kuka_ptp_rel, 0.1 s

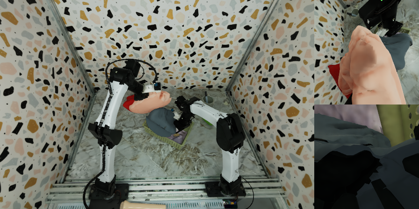R joints 27 117 94 -67 -16 -10, 320 -86 73, -14 23 -96, 58 -77 -27, 44. L joints -19 123 152 -92 25 71, 405 91 304, 25 -53 -81, -95 2 -30, 12. Camera -125 62 875, 64 -2 -77, -2 -100 0

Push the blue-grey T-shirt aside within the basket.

R: PTP_REL {A1 0.01, A2 0.09, A3 -0.43, A4 0.47, A5 0.01, A6 0.12}
R: GRIP(44.7)
L: GRIP(0.0)
